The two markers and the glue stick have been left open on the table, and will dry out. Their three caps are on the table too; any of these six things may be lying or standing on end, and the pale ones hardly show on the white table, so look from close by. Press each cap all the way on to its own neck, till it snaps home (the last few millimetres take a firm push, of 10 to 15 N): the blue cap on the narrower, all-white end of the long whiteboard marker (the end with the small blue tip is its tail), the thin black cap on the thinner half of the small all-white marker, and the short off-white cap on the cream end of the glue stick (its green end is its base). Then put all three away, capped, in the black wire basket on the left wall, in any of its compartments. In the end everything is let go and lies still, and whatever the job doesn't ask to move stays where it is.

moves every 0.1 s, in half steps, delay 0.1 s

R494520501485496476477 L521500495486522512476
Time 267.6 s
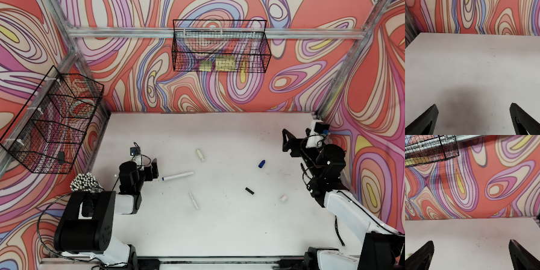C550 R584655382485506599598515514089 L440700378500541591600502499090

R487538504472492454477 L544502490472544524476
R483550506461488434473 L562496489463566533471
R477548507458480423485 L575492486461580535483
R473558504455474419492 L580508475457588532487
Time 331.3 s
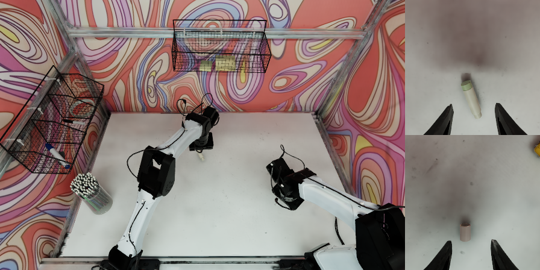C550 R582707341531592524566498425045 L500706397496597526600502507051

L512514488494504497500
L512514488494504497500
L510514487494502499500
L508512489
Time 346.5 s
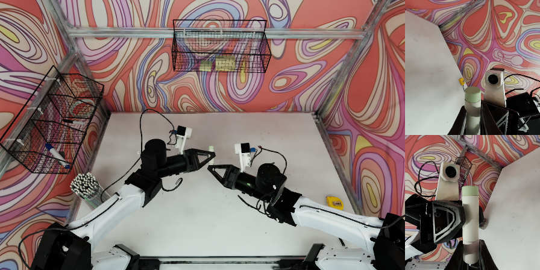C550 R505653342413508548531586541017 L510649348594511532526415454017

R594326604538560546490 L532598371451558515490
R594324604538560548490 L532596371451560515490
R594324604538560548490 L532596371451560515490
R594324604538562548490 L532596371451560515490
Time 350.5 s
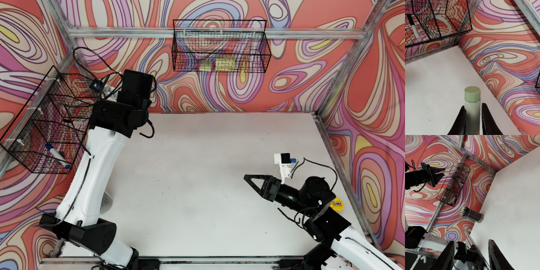C550 R532651332414507551532585541039 L444620379457555572560458568017

L329480498485412579490
L333478495485418577490
L339474494483424574490
L350480487483440552490
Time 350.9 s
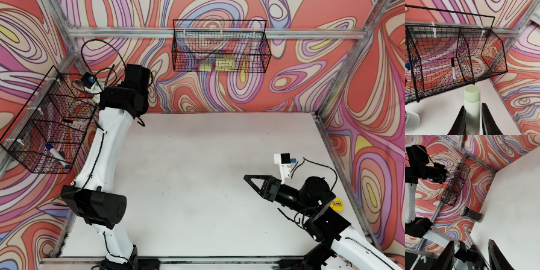C550 R532651332414507551532585541039 L420623385419540543539483590017

L361486486485454532490
L383502486489470507490
L401518486491482491490
L426540494491490481490
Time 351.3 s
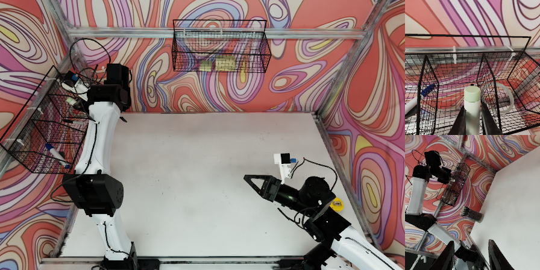C550 R532651332414507551532585541039 L398625385408533522521493598017

L442564498487496474490
L451576501486498472490
L453580502488498470490
L458572498489498474490
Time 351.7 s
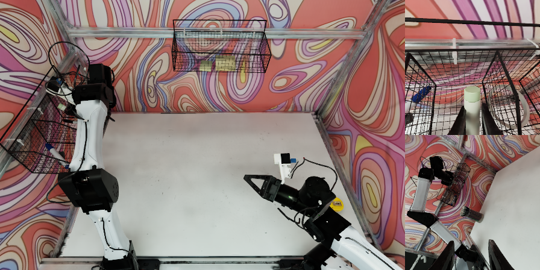C550 R532651332414507551531585541039 L389633386413546519518494598017

L462564497491498477490
L468554496490496482490
L472552496490496484490
L478540495491496491490
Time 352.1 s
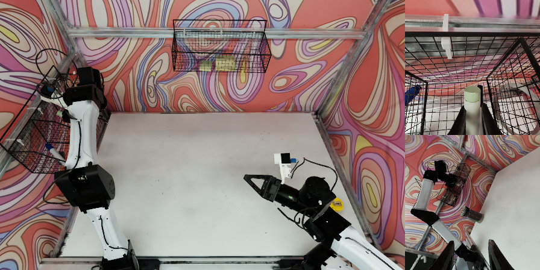C550 R532651332414507551531585542039 L385641387420557519518493598017

L483522490492496497490
L486508486494494501490
L486504486494494503490
L486504486494494503490
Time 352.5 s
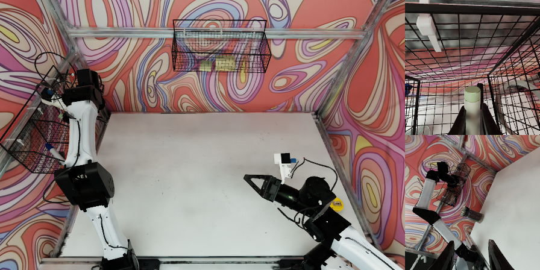C550 R532651332414507551531585542039 L384645388423561519519493598017

L486502484493494505490
L486502486495494505490
L490502488495494505490
L491502491495496503490
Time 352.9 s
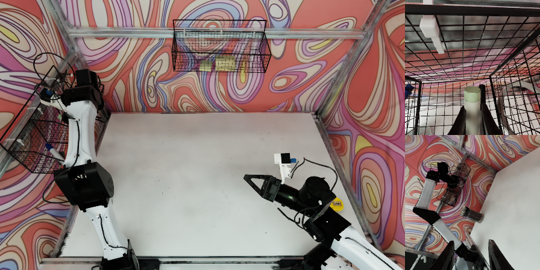C550 R532651332414507551531585542039 L383645387423561518518494598017

L495500493
L497500495
hold
hold
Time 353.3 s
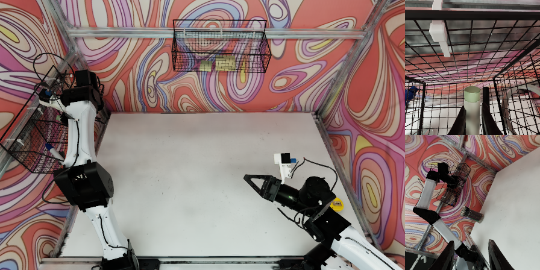C550 R532651332414507551531585542039 L383645386422560516516496599017

hold
hold
L500502502500500500514
L500502502500500500513
L500502502500500500511
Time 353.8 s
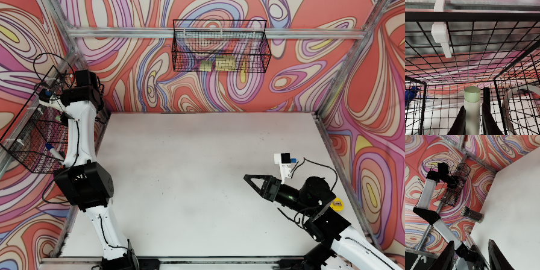C550 R532651332414507551531585542039 L382645386422560515516496599023

hold
hold
hold
L519470497502500512500
L535440493505500523500
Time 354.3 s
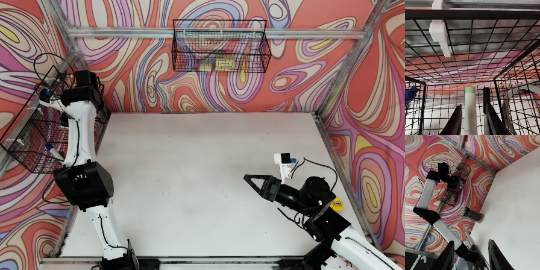C550 R532651332414507551531585542039 L382645386421560515516497599029

L548416489507500533500
L560394486511502540500
L560376478514500542500
L557370472516498543500
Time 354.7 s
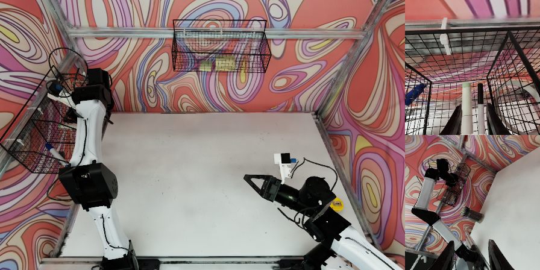C550 R532651332414507551531585542039 L389638387414548516518500598029

L566384473518498543505
L576396474518498545505
L572412476519498539514
L558428478516496532512
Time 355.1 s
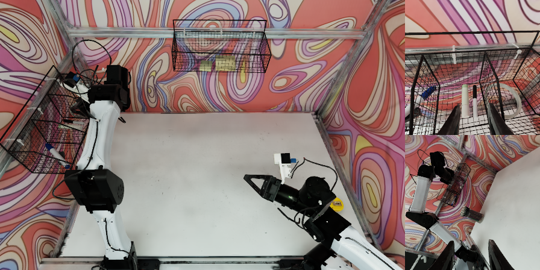C550 R532651332414507551531585542039 L400627386406529519520500598036

L529444478513494520507
L513458480512496512500
L505468480511496506500
L504472484510498503500
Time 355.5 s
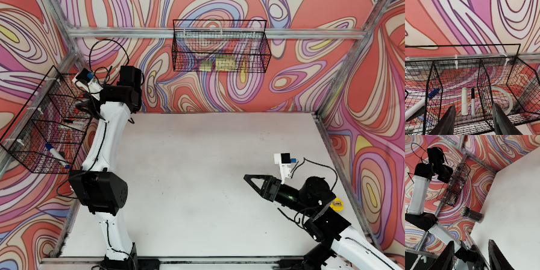C550 R532651332414507551531585542039 L405622386403518519519499598045

L502474484508500501500
L502476486508500501500
L502476488508500499500
L504478488508500499500
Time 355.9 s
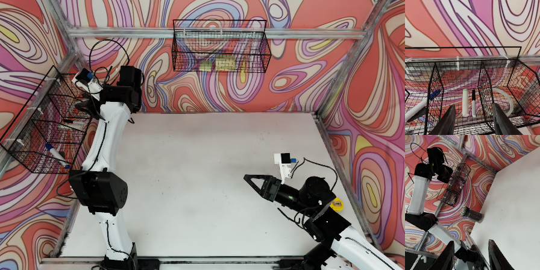C550 R532651332414507551531585542039 L405621385403517518518498598045

L503484490
L503494494
hold
L502504502
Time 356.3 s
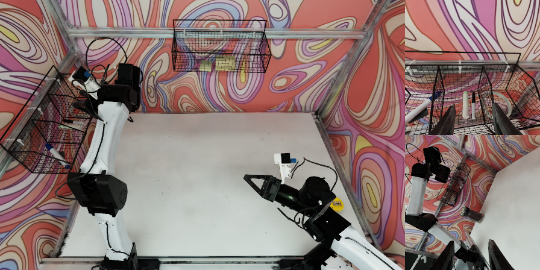C550 R532651332414507551531585542039 L405618383403516518518494598045

L502506502
L502506502
L502506502
L500504502
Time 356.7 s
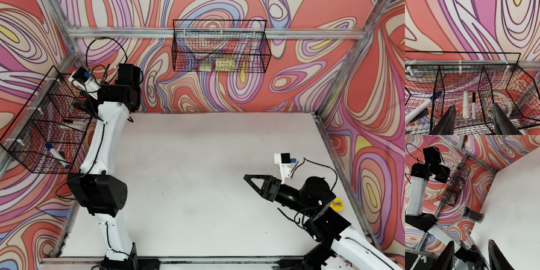C550 R532651332414507551531585542039 L405618383403516518518495598045

L499504504
L499504504
L499504504
L499504504
L500504502
L500504502
L500504502
L500504502
L500504502
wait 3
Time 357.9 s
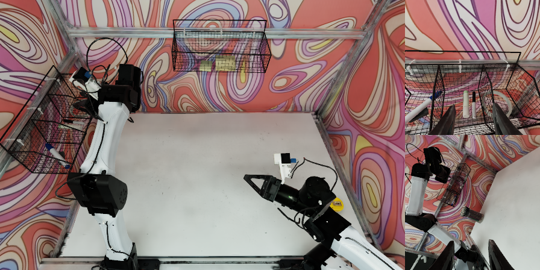C550 R532651332414507551531585542039 L405619383403516518518495598045

hold
hold
hold
hold
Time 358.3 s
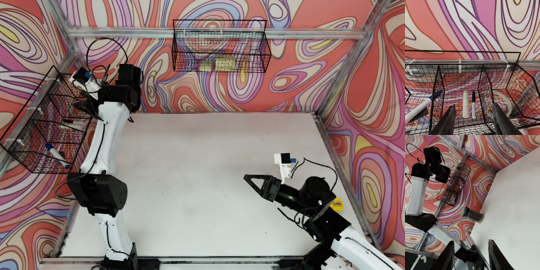C550 R532651332414507551531585542039 L405619384403516518518495598045

hold
hold
hold
hold
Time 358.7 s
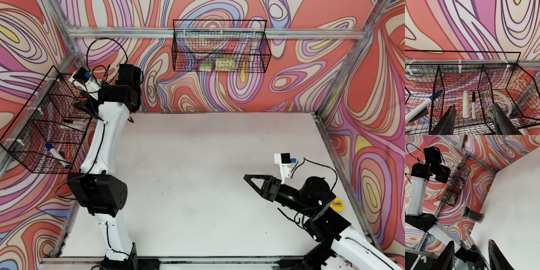C550 R532651332414507551531585542039 L405619384403516518518495598045

hold
hold
hold
hold
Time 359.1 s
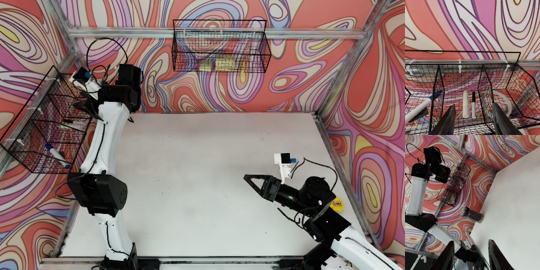C550 R532651332414507551531585542039 L405619384403516518518495598045

done
